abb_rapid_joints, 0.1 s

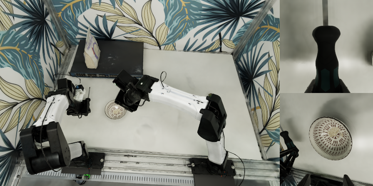R joints 61 117 106 -53 -4 79, 229 135 153, 12 42 -90, -27 -86 -43, 44. L joints 17 71 41 -49 15 10, 225 325 68, 23 -20 -95, 6 -97 22, 30. Camera -131 46 869, 52 1 -86, 5 -100 2
T_ROB_R: MoveAbsJ [60.7,116.8,105.9,-53.4,-4.4,79.1], vmax, fine, tool0;
T_ROB_R: g_MoveTo 44.2;
T_ROB_L: MoveAbsJ [16.5,71.3,41.4,-49.1,15.3,9.5], vmax, fine, tool0;
T_ROB_L: g_MoveTo 30.1;

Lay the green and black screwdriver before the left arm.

T_ROB_R: MoveAbsJ [60.4,119.8,106.8,-61.7,-1.2,81.0], vmax, fine, tool0;
T_ROB_R: g_MoveTo 43.2;
T_ROB_L: MoveAbsJ [18.5,73.2,33.1,-34.8,4.5,17.6], vmax, fine, tool0;
T_ROB_L: g_MoveTo 10.1;
